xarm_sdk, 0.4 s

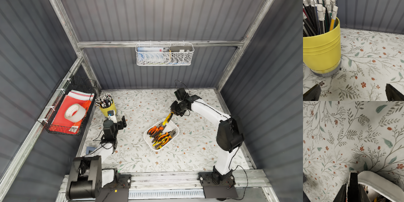R 410 -83 127, 31 30 -90, -53 -73 -43, 15. L 367 317 128, 93 4 -36, 8 -99 8, 89. Camera -89 76 884, 62 -1 -78, -2 -100 -1
right.set_servo_cartesian([410.1, -83.0, 127.2, -154.6, -3.8, -37.8])
right.set_gripper_position(142)
left.set_servo_cartesian([366.6, 316.9, 127.9, 167.6, -68.6, 15.9])
left.set_gripper_position(850)

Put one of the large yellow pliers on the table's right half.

right.set_servo_cartesian([472.8, -103.6, 121.6, -144.4, -8.7, -32.2])
right.set_gripper_position(0)
left.set_servo_cartesian([347.5, 293.2, 139.8, 168.3, -60.9, 6.8])
